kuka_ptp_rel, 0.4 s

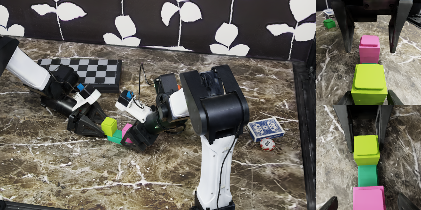R joints 28 95 43 -3 -34 -36, 281 -59 44, 18 71 -69, 96 -28 -4, 75. L joints -20 124 65 -15 71 72, 306 26 32, -24 -93 -29, -97 24 3, 43. Camera -565 -276 937, 73 12 -67, 16 -99 0

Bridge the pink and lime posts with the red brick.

R: PTP_REL {A1 -0.86, A2 0.11, A3 -1.73, A4 3.62, A5 -2.04, A6 0.57}
R: GRIP(75.9)
L: PTP_REL {A1 1.49, A2 -0.12, A3 1.62, A4 -6.60, A5 0.13, A6 5.11}
L: GRIP(63.3)
